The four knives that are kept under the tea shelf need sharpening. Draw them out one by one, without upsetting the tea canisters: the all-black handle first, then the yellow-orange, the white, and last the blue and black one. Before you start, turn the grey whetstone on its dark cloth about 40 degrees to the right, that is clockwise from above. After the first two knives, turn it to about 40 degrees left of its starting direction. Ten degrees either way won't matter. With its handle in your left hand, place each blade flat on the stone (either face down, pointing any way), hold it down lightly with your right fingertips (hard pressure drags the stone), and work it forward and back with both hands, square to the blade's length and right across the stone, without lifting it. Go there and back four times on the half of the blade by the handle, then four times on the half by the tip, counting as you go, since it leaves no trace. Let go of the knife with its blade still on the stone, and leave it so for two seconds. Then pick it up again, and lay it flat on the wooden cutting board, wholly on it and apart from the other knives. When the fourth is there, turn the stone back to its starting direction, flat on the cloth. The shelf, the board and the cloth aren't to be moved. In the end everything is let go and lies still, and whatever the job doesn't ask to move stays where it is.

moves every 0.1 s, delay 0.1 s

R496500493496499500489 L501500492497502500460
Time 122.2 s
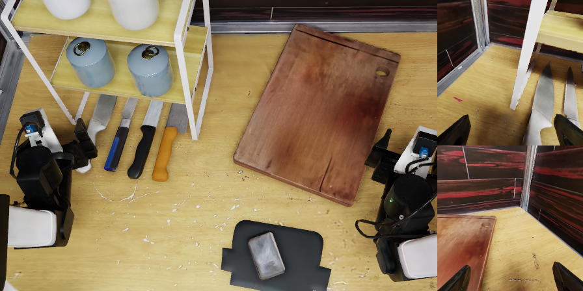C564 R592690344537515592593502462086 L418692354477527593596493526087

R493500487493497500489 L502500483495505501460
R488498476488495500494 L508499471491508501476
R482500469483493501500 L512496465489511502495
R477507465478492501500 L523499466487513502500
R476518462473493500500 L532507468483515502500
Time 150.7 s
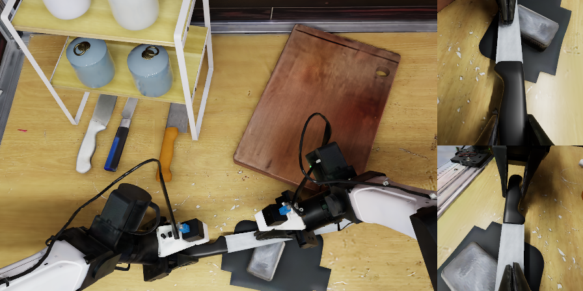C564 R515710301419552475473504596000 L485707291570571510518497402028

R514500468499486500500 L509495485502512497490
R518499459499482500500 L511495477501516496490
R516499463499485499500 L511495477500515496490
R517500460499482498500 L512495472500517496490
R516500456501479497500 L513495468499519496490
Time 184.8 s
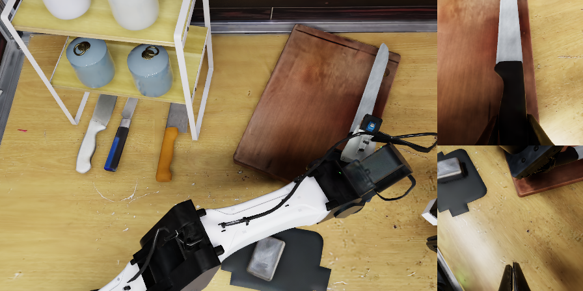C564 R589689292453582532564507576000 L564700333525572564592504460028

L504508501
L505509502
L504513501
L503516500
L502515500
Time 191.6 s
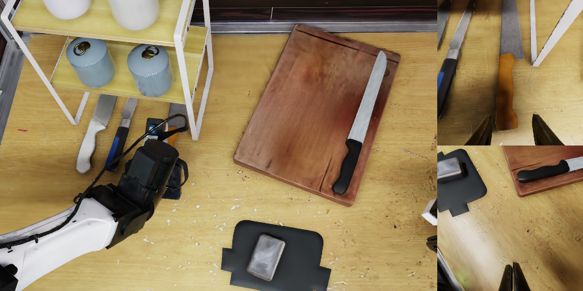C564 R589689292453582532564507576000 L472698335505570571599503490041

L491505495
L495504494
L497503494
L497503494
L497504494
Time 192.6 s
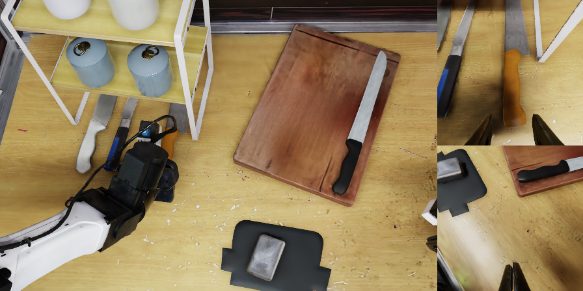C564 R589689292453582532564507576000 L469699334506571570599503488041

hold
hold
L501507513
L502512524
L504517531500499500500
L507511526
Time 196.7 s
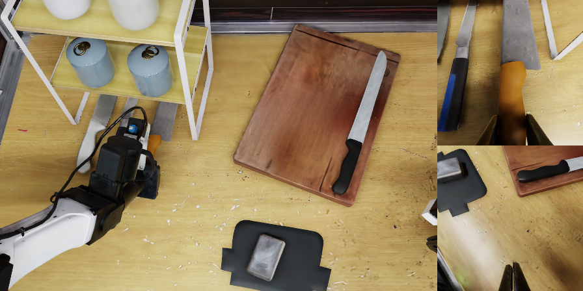C564 R588689292453582532564507576000 L460701334512572568598503480027

L484484475499511500490
L484486476500512499490
L482488474500514499490
L474488469500514499490
L484488476501512498490
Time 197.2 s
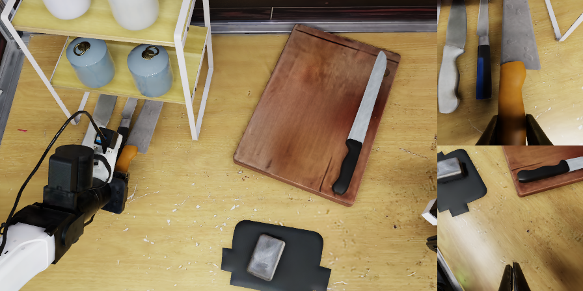C564 R588689292453582532564507576000 L449696327516573566596503473027

L489491475501515498490
L488494471501517498490
L481494465501518497490
L489493472502516497490
R494499501500498501500 L496494470502520497490
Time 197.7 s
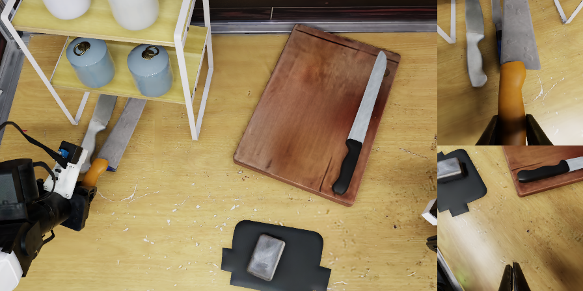C564 R588689292453582532564507576000 L435693318520574564594504466027

R488498501501496502500 L498495466502522497490
R484497502501494503500 L491491462503522496490
R488497501501497503500 L499488473505519496490
R479494502501494506500 L506486472506524496490
R468493503501490508500 L509487468506528495490
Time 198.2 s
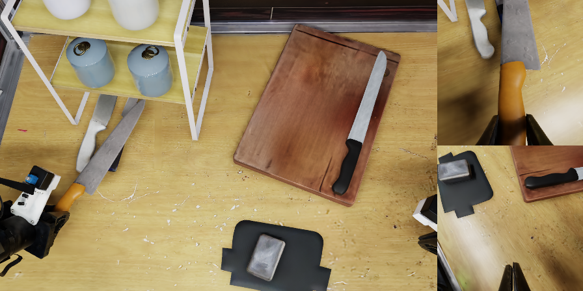C564 R585689293450582529558507581000 L425694306528576558589503454027

R468493503501490508500 L507489469505524494490
R465492503501490509500 L519490473506526494490
R462492504501489510500 L531491477507528493490
R465493504501490509500 L533490482506524492490
R464493506502489510500 L540491490506523492490
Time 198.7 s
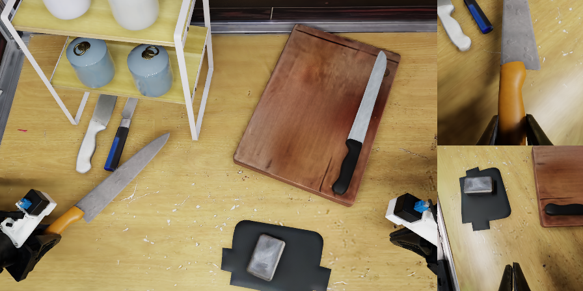C564 R571687294439577519541510591000 L422694296542577548573503432027

R462494507502489510500 L549492497506523491490
R465495507502490509500 L548492500506519491490
R467495507502491509500 L551493502504515490490
R468495508501491509500 L552495503503513489490
R465496508501489510500 L557496505502513489490
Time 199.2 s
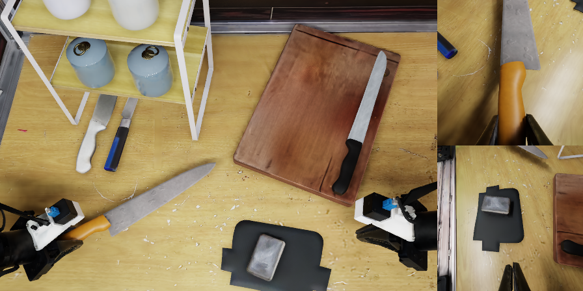C564 R555686295429570507521512597000 L436695296554576535548506412027

R475495508502493508500 L542496502500506489490
R475494510503494508500 L541494503500504489490
R472493511504492508500 L544493504500504490490
R464495510503489509500 L553494504499508491490
R462496512504488510500 L553495503498507491490
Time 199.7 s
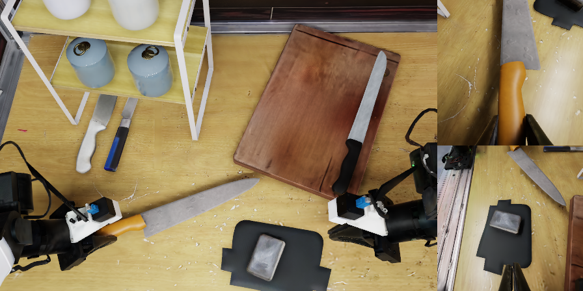C564 R544687296424565496506514599000 L450696298561574528535506407027

R460495514505487511500 L549496503498504493490
R463494514506488511500 L544497503497503494490
R462497514506488512500 L544497500497502494490
R463499512506488512500 L543497499497502495490
R467499511505490511500 L538495499499502495490
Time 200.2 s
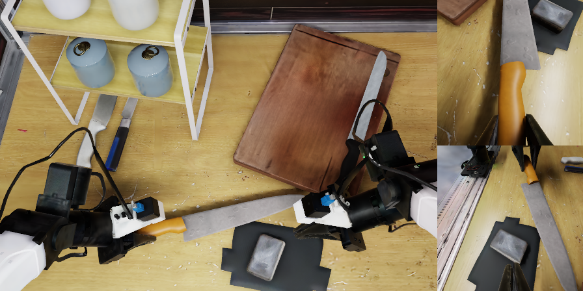C564 R528690297420557480484512598000 L469696297565574518523503403027

R473499511505491510500 L533494498499502495490
R479498511505493509500 L528493498500501495490
R482499510505494508500 L527492497501501495490
R485499508505495507500 L524491498501501494490
R488497507505496506500 L518491499501501494490
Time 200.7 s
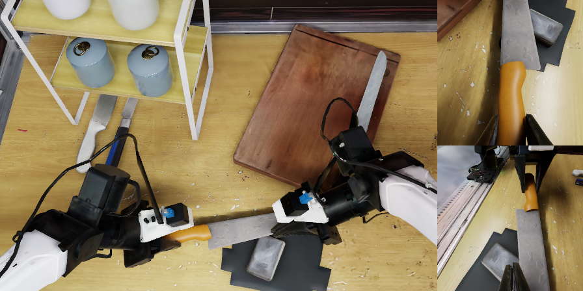C564 R521693298419553473474510596000 L479697295565574514518503402027

R491495507505497506500 L515493498500501495490
R494493507504498505500 L514493496500501495490
R495493507503499504500 L515493494500502495490
R495494506503499504500 L514493494501502495490
R496495506503499504500 L514494494501502495490
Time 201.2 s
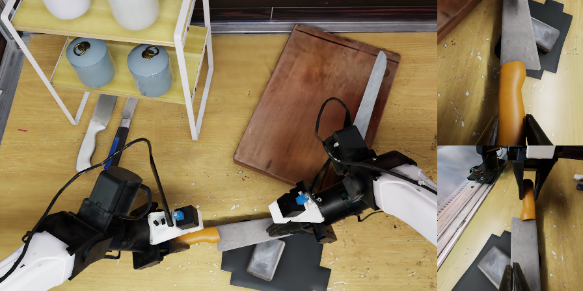C564 R519693299419551472472508596000 L481698294566574513518502402027

R497496504502499503500 L512494493500501495490
R498497503 L510495494500501495490
R499498502 L507496495499501496490
L505496495499501496490
L505496495499501496490
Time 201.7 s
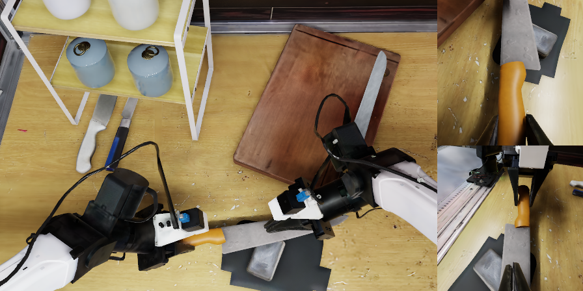C564 R518692300418550473471505596000 L483697294566574514517503401027

L505496495499501496490
L505496495499501496490
L505496495500501496490
L504496496500501496490
L504495497500501496490
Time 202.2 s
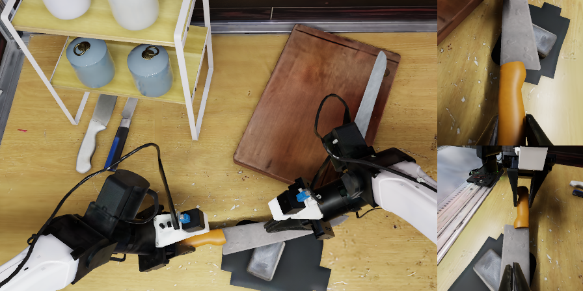C564 R518692300418550473471505596000 L484698293566574513517502402027

L504494499501501497490
L503495500
L501498499
hold
hold
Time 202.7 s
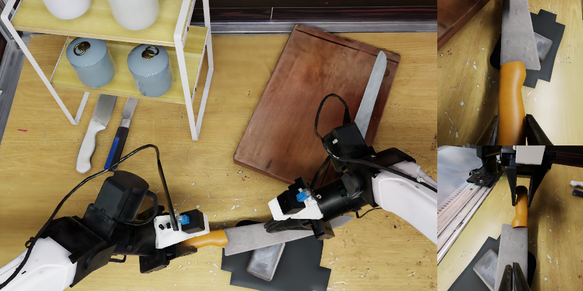C564 R518692300418550473471505596000 L485696293569571513517502401027

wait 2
R496513499 L500511500
R492524499 L500519500500501500490
R492525498 L500519500
R494526496 L501520501
R496523499 L502516504
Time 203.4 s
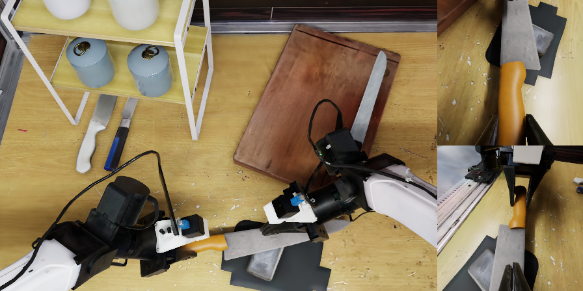C564 R516697300418549472470505595000 L484701292568572512516501401027

R496522499 L502515504
R497518498 L501512503
R498515497 L501508503
R499514497 L501505503
R499515496 L501506502
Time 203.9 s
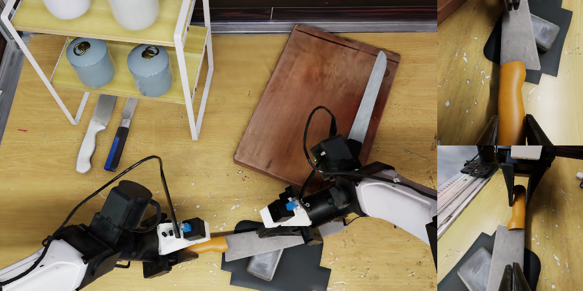C564 R515703301417549473471504596000 L485705292569571513516502401027

R499515496 L500507501
R500511496 L499507500
R500511496 L499506500
R501512495 L499505500
R501512494 L499505500
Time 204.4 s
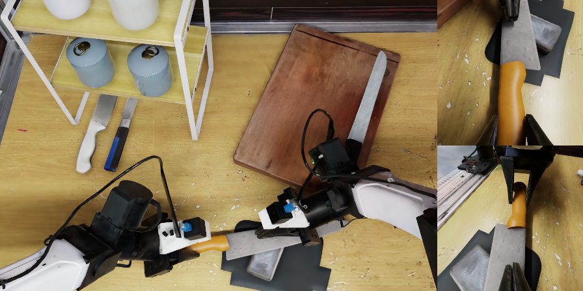C564 R515706301417549473471503596000 L485705293570571514516503401027

R501510494 L499505499
R501507495 L499505500
R501505495 L499502500
R501505494
R501505494
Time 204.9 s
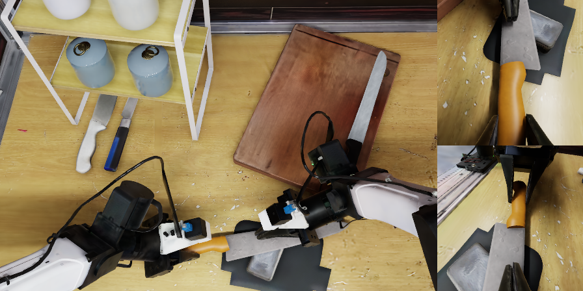C564 R515708301417549473471503596000 L485707292569571512516502401027

R501505495
R501503497
R501502499
hold
hold
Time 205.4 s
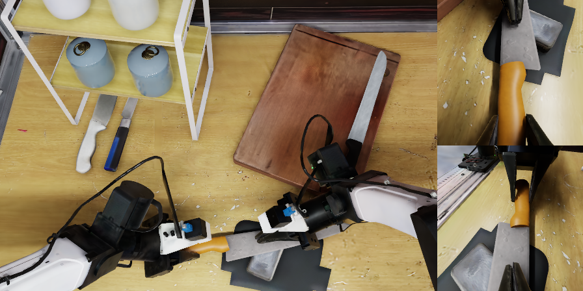C564 R515709299417549472471506596000 L485707292569571512516502401027

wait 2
R504505497502498497500 L501499498500501499490
R508509493503496494500 L503499497500502498490
R512507478502490496500 L506499489500507498490
R515503465501484498500 L509498482500512498490
R514502465500484499500 L510497483500512497490
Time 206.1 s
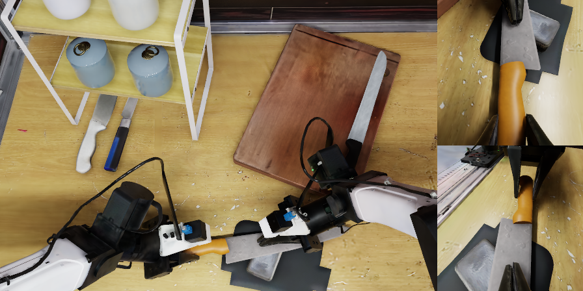C564 R516710297420551470467504594000 L485707291569571511513502401027

R515502459500481497500 L512497477500515497490
R516503454501478496500 L514496473500517497490
R514502461501481496500 L513496476500515497490
R506503488501493496500 L508495490499506497490
R498504514502506497500 L503495505499497497490
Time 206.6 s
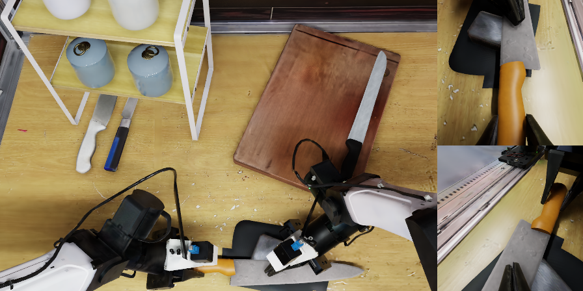C564 R519710284428552454448505586000 L488707284570571500497503400027

R493503533501515498500 L498495516499491497490
R491502546502520499500 L495494524499486498490
R493502541502517499500 L496494523500487498490
R493502544502519498500 L495494527500485498490
R490502547502520497500 L494494530501483498490
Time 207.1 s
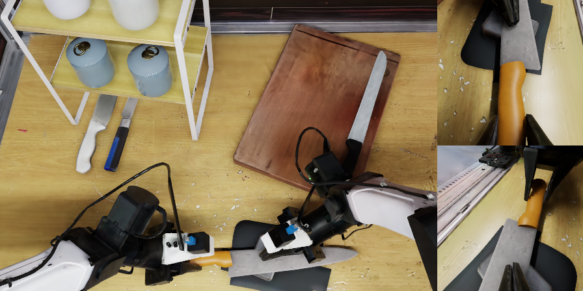C564 R516710293422551464461505592000 L486707288570571505506501400027

R491502544502519497500 L494494529501483498490
R500502517502507498500 L499495516502492498490
R508503491501495499500 L504495503502501498490
R511503481500491499500 L505496499503505498490
R515502468499486499500 L509496490502510497490
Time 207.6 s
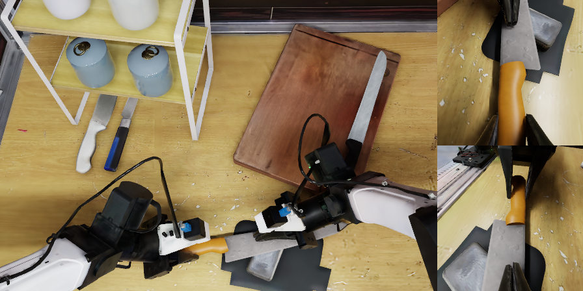C564 R515710300419552473471503596000 L485707292569571511516500401027

R518502460499483498500 L512496483502514497490
R517501464499485498500 L512496483501513497490
R517502461500482497500 L513496478500515497490
R517503456501478496500 L514496473500516497490
R514503462501481496500 L513495477500514497490
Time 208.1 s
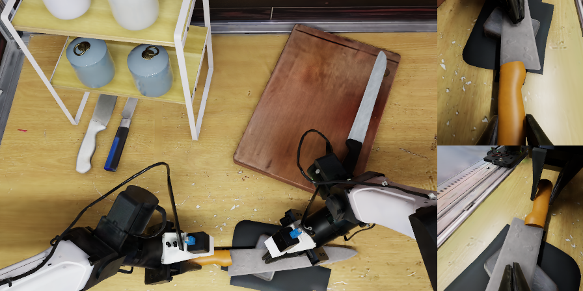C564 R518710289424551459455504589000 L487707287570571504503502400027

R506503489501494496500 L508495491499505497490
R498504515501507497500 L503495505499497497490
R493503534501516498500 L498494517499490497490
R490502546501521499500 L495494525499486498490
R493502542502518499500 L496494524500486498490
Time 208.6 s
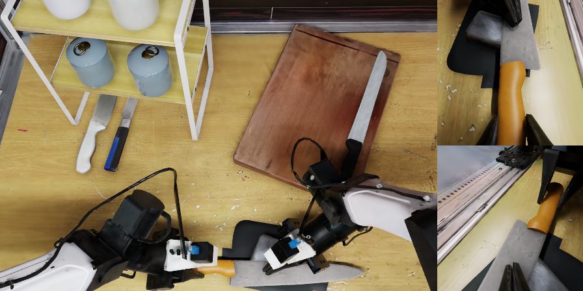C564 R517710288425551459455506589000 L487707285570571502501501400027

R492502545502519498500 L495494527501485498490
R491502547502520497500 L494494530501483498490
R491502544502519497500 L493494530501483498490
R500502518502507498500 L499494517502492498490
R508503491501496499500 L504495504503501498490
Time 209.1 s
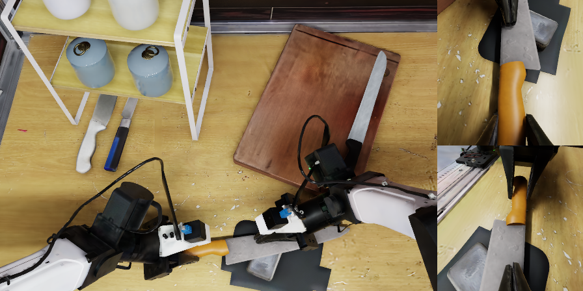C564 R514710301418552475473504596000 L485707292569571511517500401027

R511503481500492499500 L506495499503505498490
R515502469499486499500 L509496491503509497490
R518502459499482498500 L512496483502513497490
R517501463498485498500 L512496483501513497490
R517502460499482497500 L513496478500515497490
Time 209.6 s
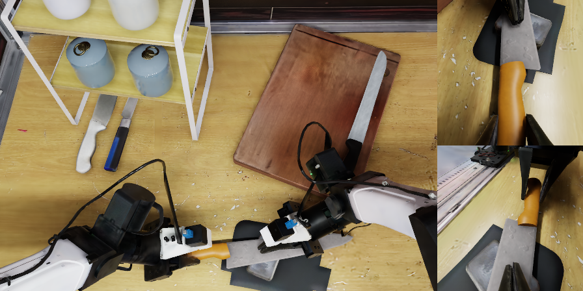C564 R517710294421551465462503592000 L486707289570571508509502400027

R517503456501478496500 L514496474500517497490
R514503462501481496500 L513495477500514497490
R506503489501494496500 L508495491499505497490
R498504515501507497500 L503495506499497497490
R493503534501515498500 L498494517499490497490
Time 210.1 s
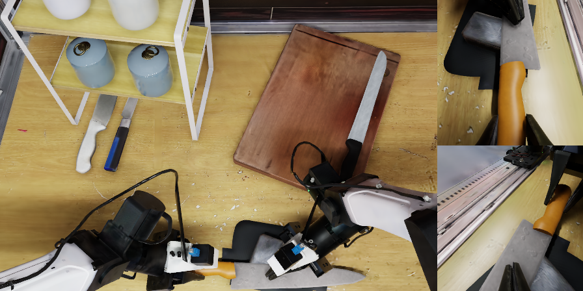C564 R519710283429552453448505585000 L488707283570571499496502400027

R490502546501521499500 L496494525499486498490
R493502542502518499500 L496494524500487498490
R492502545502519498500 L495494528501485498490
R490502547502521497500 L494493530501483498490
R491502545502519497500 L494493530501483498490
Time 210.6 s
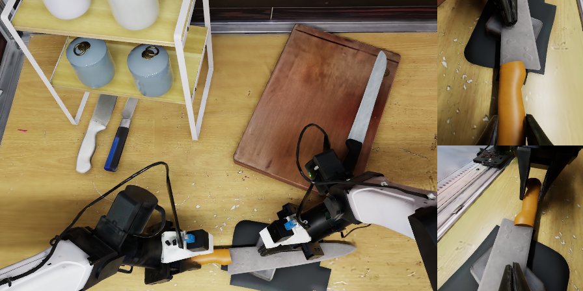C564 R516710295421551467465505593000 L486707289570571506509500400027

R499502518502508498500 L499494517502492498490
R508503491501496499500 L504495504502501498490
R511503482500492499500 L506495500503504498490
R515502469499487499500 L509495491503509497490
R518502459499483499500 L512495484502513497490
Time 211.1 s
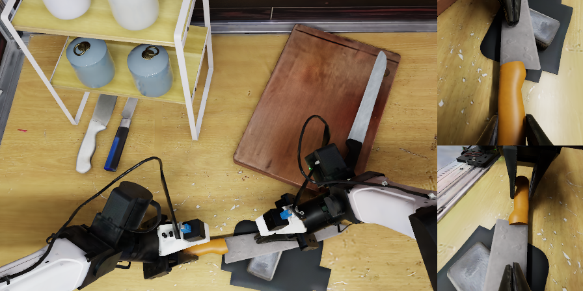C564 R515710299419552472469503595000 L485707291569571511515500401027

R517501464498485498500 L511495485501512497490
R518502461499482497500 L513495479501514497490
R518503456501479496500 L514495475500516497490
R514503464501482496500 L513495479500514497490
R505503491501495497500 L507495493499505497490
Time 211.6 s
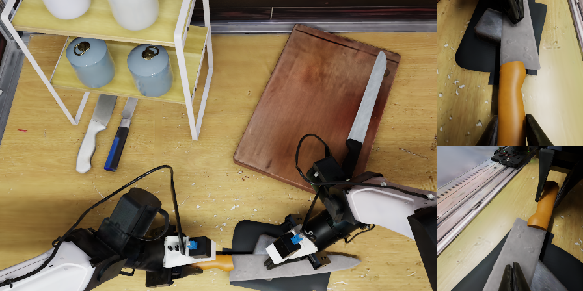C564 R519710284428552454449504586000 L487707284570571500498502400027

R498503515501507497500 L503494506499497497490
R496503520501509498500 L503494509499495497490
R494503527502511498500 L501494513500493497490
R495503529502512498500 L500494517500491497490
R496503531502513498500 L499494519500490498490
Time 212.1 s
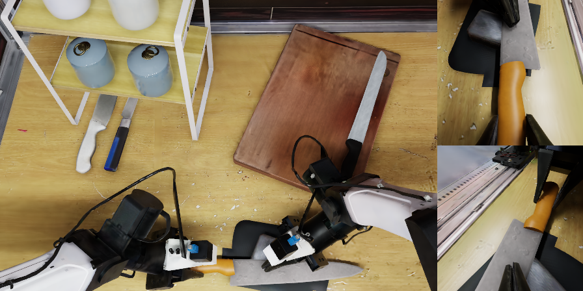C564 R517710287425551458454506588000 L487707285570571501500501400027

R497503529502512498500 L499494518501490498490
R498503526502510498500 L500494517501492498490
R499503522502509498500 L501494516501493498490
R499502519502508498500 L499495515502493498490
R499502517502507499500 L498495516502493499490
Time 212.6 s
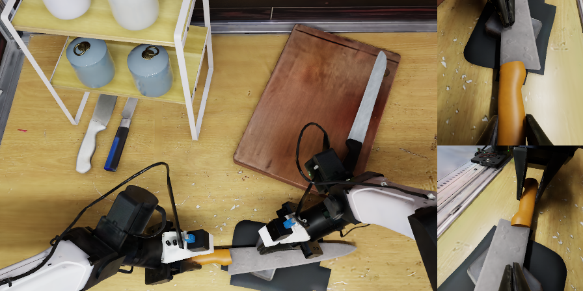C564 R516710295421551468465505594000 L486707288570571506508500400027

R499501515501506499500 L497496516502493499490
R499500514501506499500 L496497516502492500490
R500500511500505499500 L497497515502493500490
R501500509500504499500 L498497513502494500490
R502500506 L499497511502495500490
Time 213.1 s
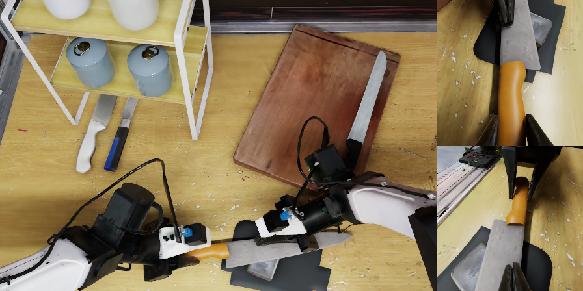C564 R515710299419552472470504595000 L485707290570571509512500401027

R502500505 L500497511502496500490
R503501504 L500497510502496500490
R502501503 L500497509502496500490
R502500502 L500497508502497500490
L500497506
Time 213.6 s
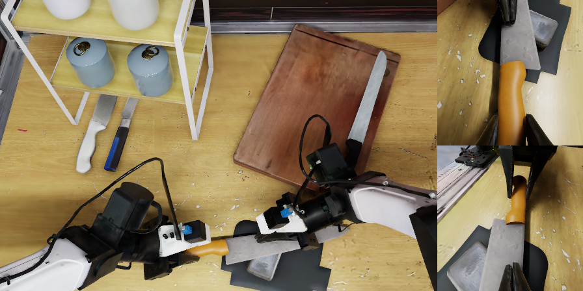C564 R515710300419552474472504596000 L485707291569571511515500401027

L501497505
L501497504
L501497504
L501497504
L501497504
L501498503
L501498502
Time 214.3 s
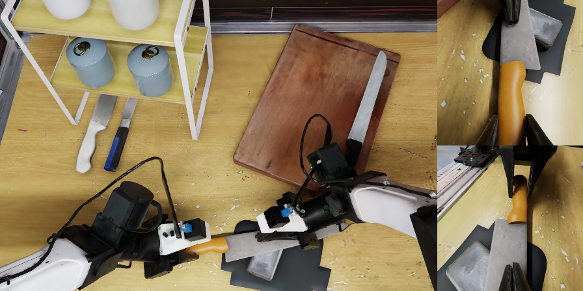C564 R515710300419552474472504596000 L485707292569572512516501401027

L501498501
L501498501
L501498501
L501498501
L501498501
L502498500
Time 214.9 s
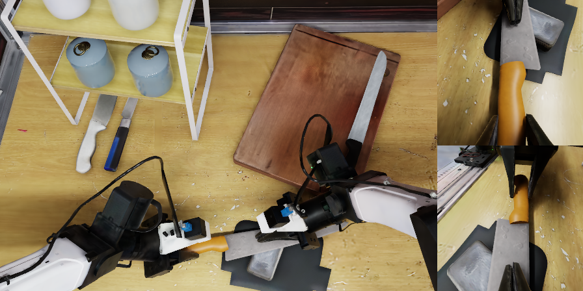C564 R515710300419552474472505596000 L485707293568572513517502401027

L502499500
L502499500
L502499500
R500492500 L502499500
R500484500 L502499500
R499485501
R498488503 L500501497
R497492503 L498504494
R497494503502500503500 L497505493497501501490
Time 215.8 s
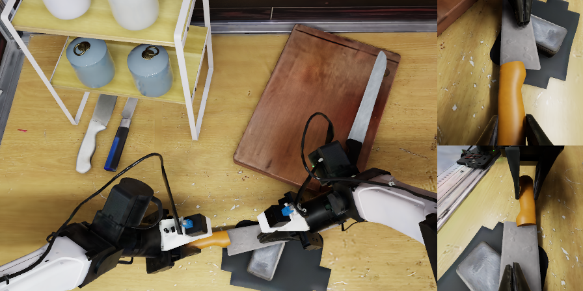C564 R516707299420554473472507596000 L486705295570570515517504402027

R497494504502500503500 L497505493497501501490
R497494504502500503500 L497505493497501501490
R497494504502500503500 L497505493497501501490
R497494503502499503500 L498505493497501501490
R497495503502499503500 L498505493
R497495503502500502500 L498505494
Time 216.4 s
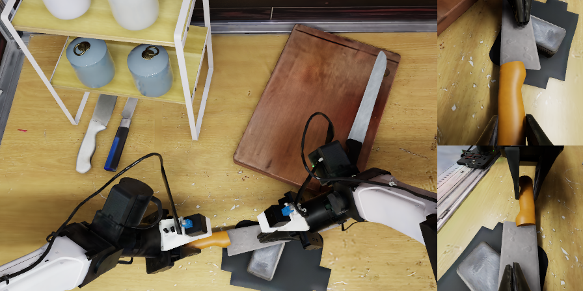C564 R516707300420554473472507596000 L486705294570570514517503401027

R498496502 L497506495
R498497501 L497506496
R499498500 L497505497
L498503499
hold
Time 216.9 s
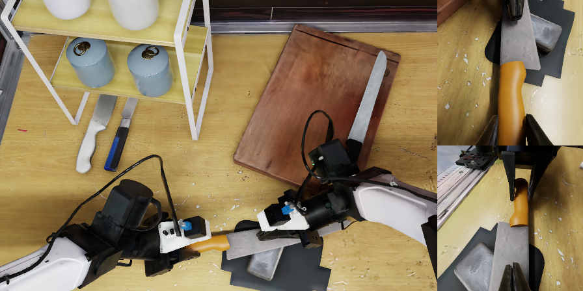C564 R516706300419553474472505596000 L485706293570570512516501401027

hold
hold
hold
hold
hold
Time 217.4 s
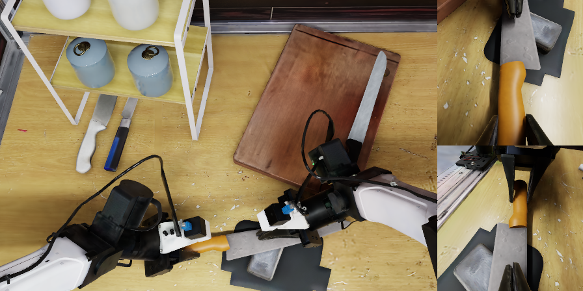C564 R515706300419553474472504596000 L485706293570571512516501401027

hold
R500500499 L499499500
R500498499499500501500 L499497499501501499490
L495497494500503499490
L491497490500505499490
L484496486500506499490
L480496483499508498490
R500500499499499500500 L474496482499509498490
